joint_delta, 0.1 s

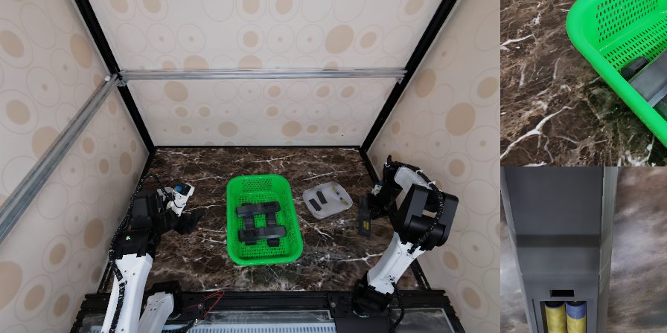R joints -24 111 83 -69 1 -4, 297 -438 67, -14 5 -99, -33 -94 0, 7. L joints 6 45 44 -41 31 26, 247 244 225, 69 -45 -57, -55 -83 -1, 74. Camera -129 65 881, 65 -1 -76, -1 -100 1

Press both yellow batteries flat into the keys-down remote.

R504452452531495503499 L500500500500500500501
